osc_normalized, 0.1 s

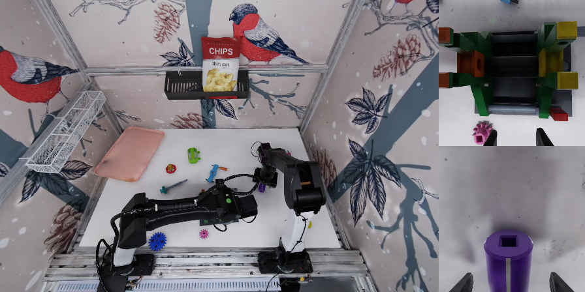R 336 -273 26, 1 -1 -100, -32 -95 0, 60. L 169 -51 133, 43 13 -89, 8 -99 -10, 33. Camera -127 -58 881, 64 0 -77, -1 -100 -1

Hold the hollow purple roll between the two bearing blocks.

[0.000, 0.000, -0.015, 0.000, 0.000, 0.000, -0.24, 0.000, -0.002, 0.000, 0.000, 0.000, 0.000, 0.31]
